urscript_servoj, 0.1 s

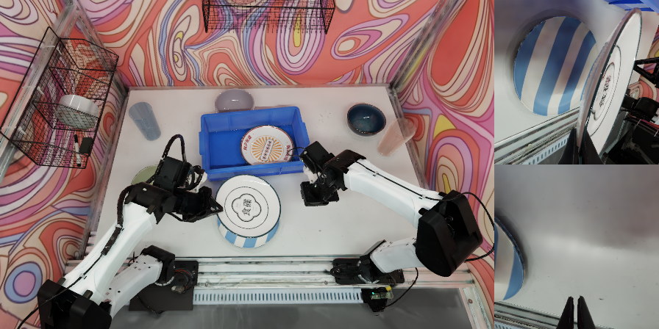R joints 35 84 55 -57 -7 28, 194 -141 77, -1 16 -99, 11 -98 -16, 3. L joints -22 54 41 -53 35 -40, 153 135 141, 9 -66 -75, 14 -73 66, 5. Camera -113 47 896, 48 1 -88, -1 -100 -1
servoj([0.6112, 1.4620, 0.9557, -0.9937, -0.1298, 0.4931]) # right
rq_move(247) # right
servoj([-0.3815, 0.9446, 0.7094, -0.9176, 0.6057, -0.6897]) # left
rq_move(241) # left

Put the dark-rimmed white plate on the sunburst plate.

servoj([0.5720, 1.4053, 0.9798, -1.0529, -0.1445, 0.4379]) # right
rq_move(248) # right
servoj([-0.3737, 0.9276, 0.7362, -0.8889, 0.6942, -0.7074]) # left
rq_move(255) # left
